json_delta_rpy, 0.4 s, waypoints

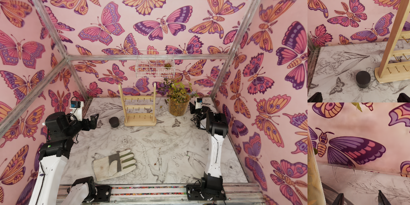R 616 -363 58, 98 21 -5, 21 -98 1, 41. L 302 312 310, 92 -13 -36, -14 -99 0, 91. Camera -129 -28 851, 69 -1 -72, -1 -100 0

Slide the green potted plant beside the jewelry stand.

{"right": {"position": {"x": 54.6, "y": 30.7, "z": -7.6}, "rotation": {"roll": 0.8, "pitch": 1.1, "yaw": 22.1}, "grip": 0.44}, "left": {"position": {"x": 0.0, "y": 0.0, "z": -0.1}, "rotation": {"roll": -0.1, "pitch": 0.1, "yaw": -0.1}, "grip": 1.00}}
